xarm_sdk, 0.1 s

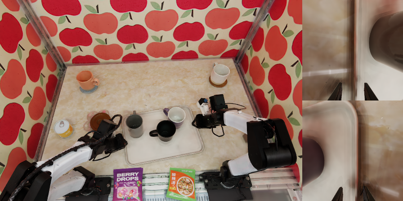R 272 -213 23, 28 42 -86, 14 -91 -40, 28. L 184 156 21, 29 -41 -86, 14 -87 46, 30. Camera -135 20 890, 54 -1 -84, -4 -100 -2
right.set_servo_cartesian([272.4, -213.4, 23.0, -155.2, -18.0, 0.4])
right.set_gripper_position(262)
left.set_servo_cartesian([183.7, 155.9, 20.9, 151.7, -11.2, 15.3])
left.set_gripper_position(277)

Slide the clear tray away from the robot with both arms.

right.set_servo_cartesian([270.6, -213.1, 13.4, -156.1, -17.3, 0.0])
right.set_gripper_position(273)
left.set_servo_cartesian([188.6, 152.9, 14.2, 151.6, -11.8, 15.3])
left.set_gripper_position(279)
